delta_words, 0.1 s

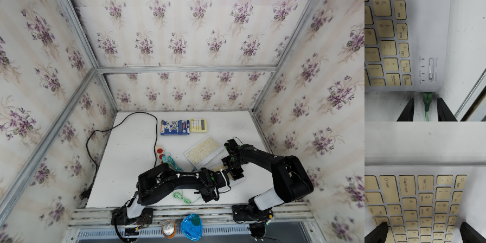R 297 873 357, -1 100 -1, 38 -1 -93, 90. L 141 874 234, 11 99 5, 39 0 -92, 26. Camera 892, 1 76 65, 100 -1 0

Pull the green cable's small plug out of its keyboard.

R right 2 down 9 near 4 tipaway 0 L right 2 down 3 near 1 tipaway 0 close 1
